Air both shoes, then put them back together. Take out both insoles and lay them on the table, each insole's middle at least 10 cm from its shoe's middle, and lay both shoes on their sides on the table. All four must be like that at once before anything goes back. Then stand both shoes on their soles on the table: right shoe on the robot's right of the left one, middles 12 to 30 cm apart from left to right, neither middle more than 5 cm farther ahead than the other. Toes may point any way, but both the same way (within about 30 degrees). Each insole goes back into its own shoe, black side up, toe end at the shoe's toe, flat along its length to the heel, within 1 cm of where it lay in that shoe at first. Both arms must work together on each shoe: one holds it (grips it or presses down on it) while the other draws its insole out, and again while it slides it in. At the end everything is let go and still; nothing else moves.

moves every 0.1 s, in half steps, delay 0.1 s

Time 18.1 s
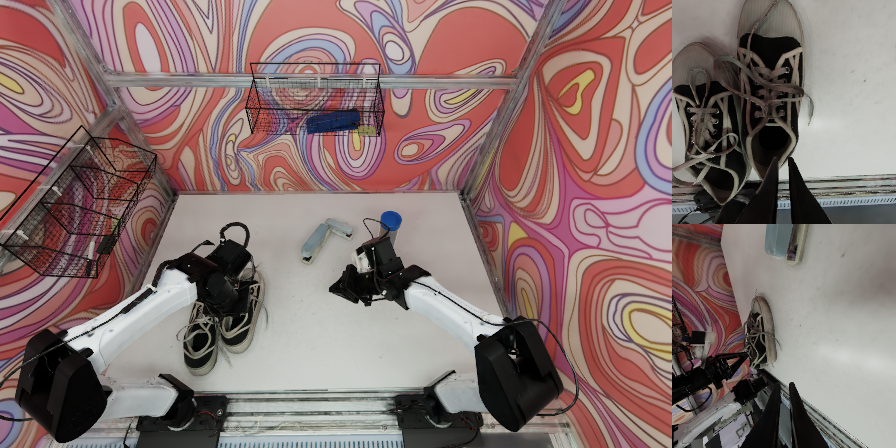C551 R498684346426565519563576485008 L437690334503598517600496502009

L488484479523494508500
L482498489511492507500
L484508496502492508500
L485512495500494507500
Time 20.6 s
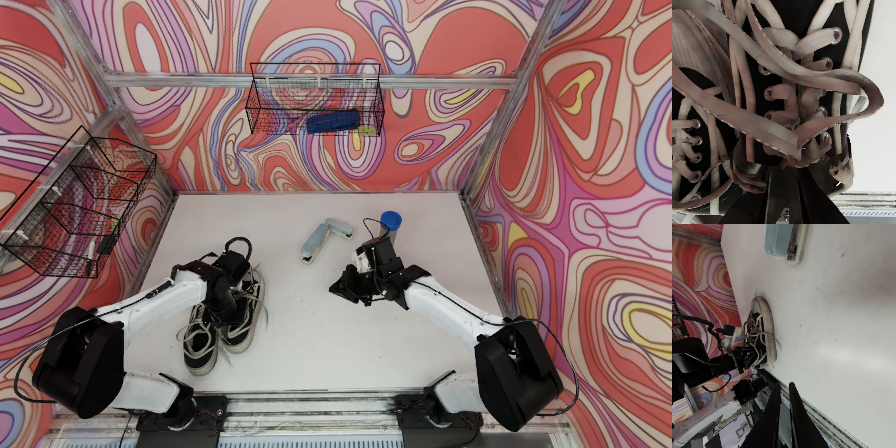C551 R498684346426565519563576485008 L431708332498600499600502501031

L514514504500502493515
L512508505501502495508
L508508502
L508506502
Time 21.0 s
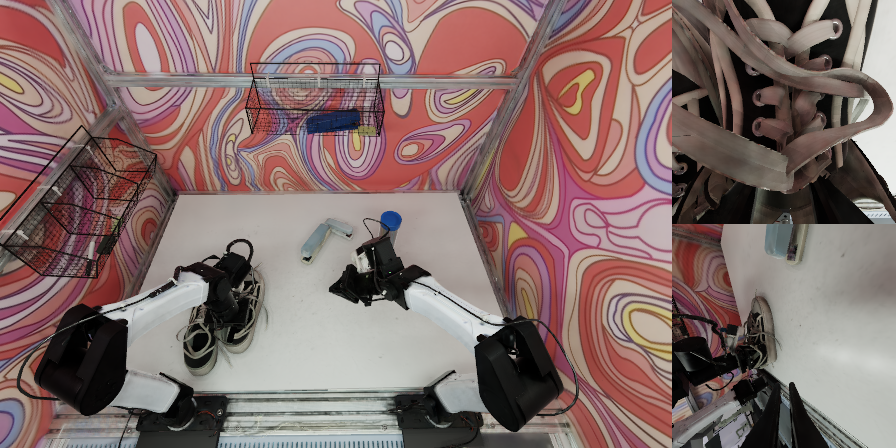C551 R498684346426565519563576485008 L432709332499600499600501501045

L506506503
L504516500
L504528500
L504538495499502498494
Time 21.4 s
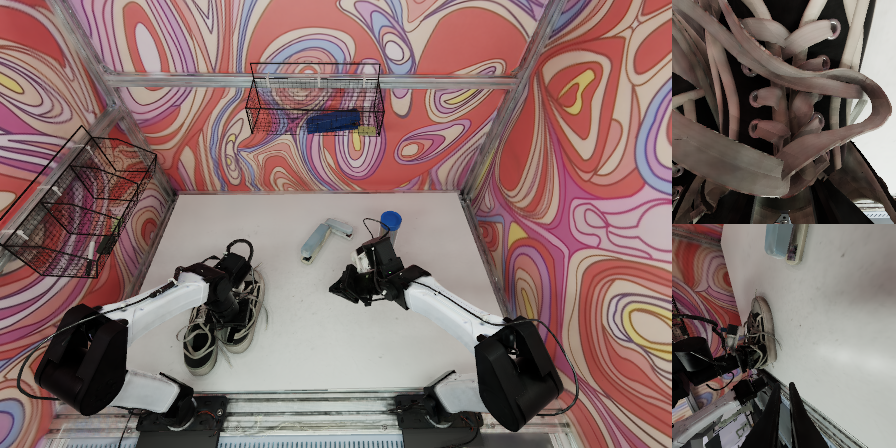C551 R498684346426565519563576485008 L433710332501600500600499501045

L498540492498502501494
L494540490
L489532488497504506500
L486534487495506507500
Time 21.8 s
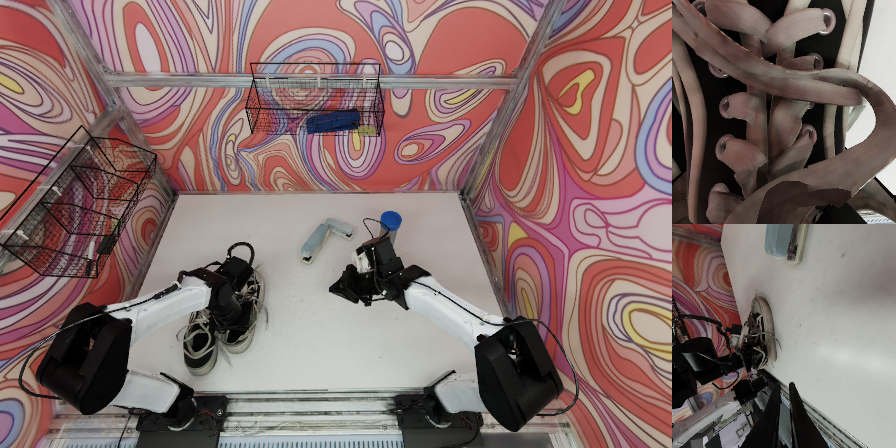C551 R498684346426565519563576485008 L434712332503600501600497503039

L487536485495508507500
L492530491498506504500
L496530493498506501500
L498532492
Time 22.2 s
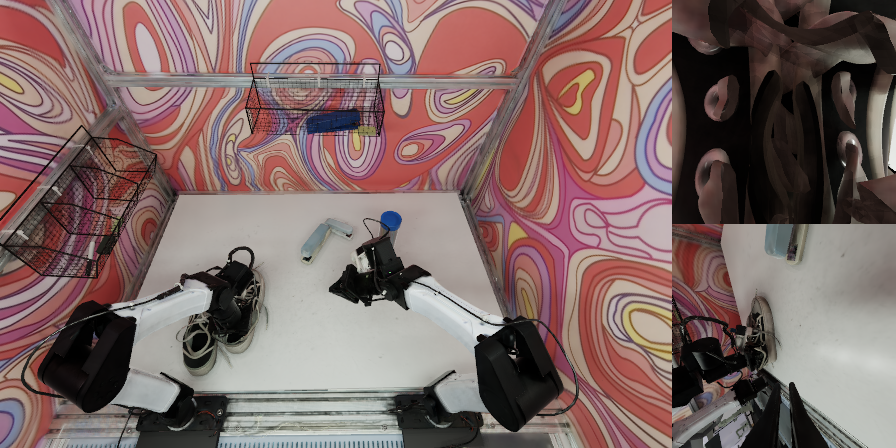C551 R498684346426565519563576485008 L433715330501600500600499502038

L498532492498506501500
L498532492498506501500
L498530492497506502500
L498530492
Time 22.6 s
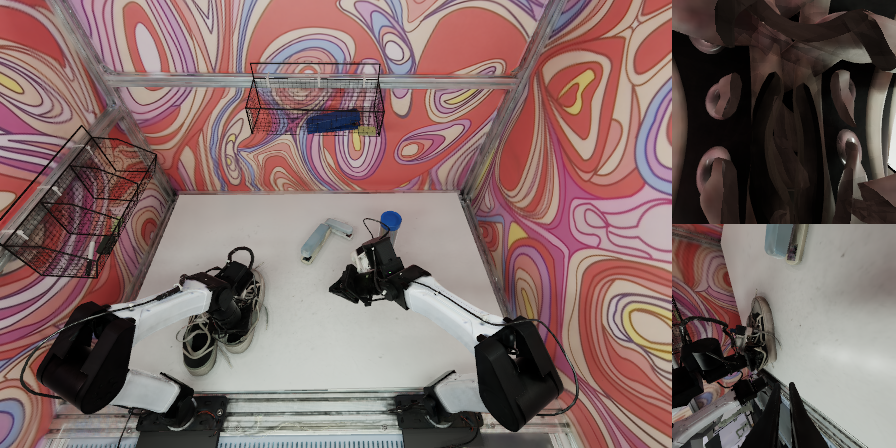C551 R498684346426565519563576485008 L433715330501600501600499502038

L498530492497504502500
L496530493
L496530493
L495532491
L497530490
L498528489
L500528488
L502528487
L502528487497504502461
L500528488496504500461
L501522486494504501482
L502524483493502500494
